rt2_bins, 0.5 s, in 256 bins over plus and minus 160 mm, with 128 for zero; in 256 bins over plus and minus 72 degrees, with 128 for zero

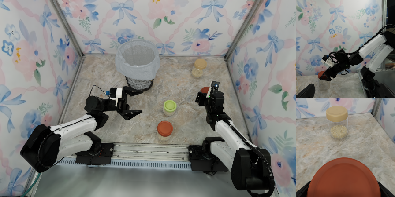R 305 -319 134, 88 -14 -45, -16 -99 -1, 86. L 141 54 310, -1 -96 27, -100 -1 -7, 92. Camera -190 1 884, 52 2 -85, 3 -100 -1

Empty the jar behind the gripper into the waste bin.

0 129 109 105 128 133 123 131 128 128 128 128 128 128 0
